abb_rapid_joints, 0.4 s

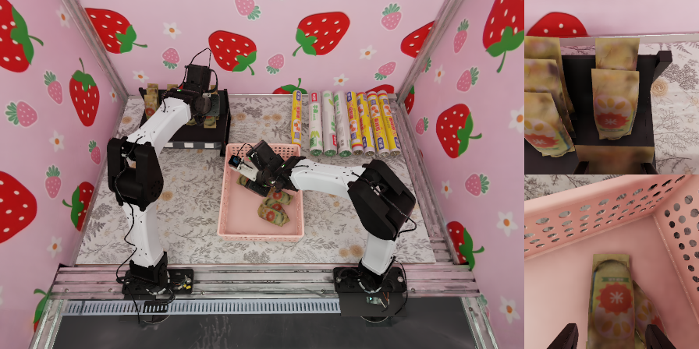R joints 50 105 67 -18 3 -20, 304 29 73, 41 39 -82, 87 -43 23, 53. L joints -16 118 104 -35 -10 -9, 537 185 172, 67 -1 -74, -4 -100 -3, 32. Camera -167 -3 889, 51 1 -86, -1 -100 -1
T_ROB_R: MoveAbsJ [49.8,104.6,66.8,-17.8,3.3,-20.2], vmax, fine, tool0;
T_ROB_R: g_MoveTo 53.2;
T_ROB_L: MoveAbsJ [-16.0,117.6,104.4,-35.0,-10.3,-9.2], vmax, fine, tool0;
T_ROB_L: g_MoveTo 31.6;

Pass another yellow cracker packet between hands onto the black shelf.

T_ROB_R: MoveAbsJ [49.7,104.6,66.7,-17.7,3.1,-20.2], vmax, fine, tool0;
T_ROB_R: g_MoveTo 53.4;
T_ROB_L: MoveAbsJ [-15.9,117.9,104.6,-33.9,-10.2,-9.0], vmax, fine, tool0;
T_ROB_L: g_MoveTo 29.8;
